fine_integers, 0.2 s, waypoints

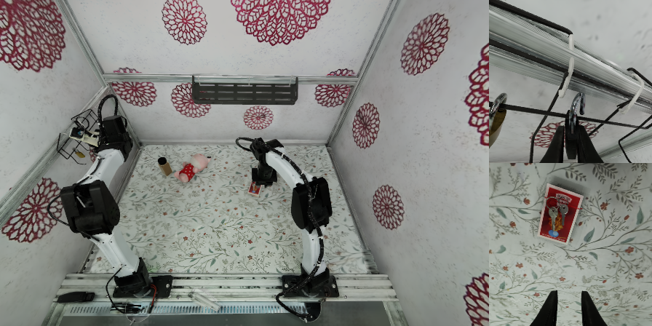R 370 -143 130, 6 2 -100, 1 -100 -2, 23. L 459 556 311, 26 95 -18, 86 -14 49, 12. Camera -135 -57 878, 65 -1 -76, 0 -100 1
37026,-14326,12959,-31174,-128,-910,2304,45902,55567,31141,-12863,-16649,-16187,1232

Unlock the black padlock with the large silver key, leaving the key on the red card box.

35065,-15203,14441,-31239,-130,-762,2186,45909,55366,31534,-12865,-16648,-16347,0
